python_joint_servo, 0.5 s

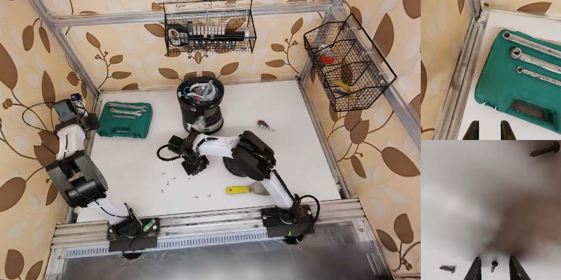R joints 57 126 94 -58 0 30, 221 45 13, 0 0 -100, 46 -89 0, 26. L joints 25 95 73 -25 11 11, 424 474 174, 69 13 -71, 18 -98 -1, 19. Camera -190 -1 956, 52 -2 -86, -8 -100 -2
right.servo_j([0.990, 2.205, 1.640, -1.017, 0.003, 0.521])
right.gripper.move(0.026)
left.servo_j([0.431, 1.651, 1.269, -0.435, 0.191, 0.191])
left.gripper.move(0.019)

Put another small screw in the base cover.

right.servo_j([0.990, 2.185, 1.665, -1.056, 0.003, 0.520])
right.gripper.move(0.000)
